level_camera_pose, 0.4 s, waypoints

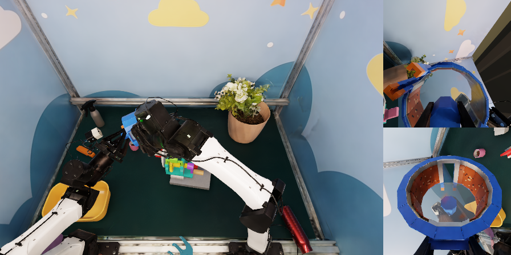R -169 515 391, -65 57 50, 38 81 -44, 38. L -226 561 427, 56 -28 78, -10 -96 -27, 30. Camera 898, 0 77 63, 100 0 0
R458629348435557550538581456038 L443640357556472578490404473030

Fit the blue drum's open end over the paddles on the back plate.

R458628348436557551538582457059 L444640357557473578489404474000
